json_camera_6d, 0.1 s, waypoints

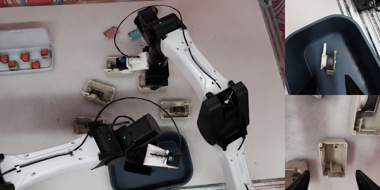R 32 -63 883, -10 39 92, -5 -92 38, 77. L 32 183 794, 50 39 78, -24 92 -30, 44. Camera 878, 2 -38 -93
{"right": {"position": [0.032, -0.063, 0.883], "rotation": [-0.994, 0.012, -0.113, -0.055, -0.922, 0.382], "gripper": 0.077}, "left": {"position": [0.032, 0.183, 0.794], "rotation": [0.834, 0.033, -0.550, -0.238, 0.922, -0.305], "gripper": 0.044}}

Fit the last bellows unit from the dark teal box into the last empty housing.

{"right": {"position": [0.032, -0.063, 0.883], "rotation": [-0.994, 0.014, -0.110, -0.056, -0.922, 0.383], "gripper": 0.078}, "left": {"position": [0.049, 0.169, 0.774], "rotation": [0.791, 0.020, -0.612, -0.228, 0.937, -0.264], "gripper": 0.043}}
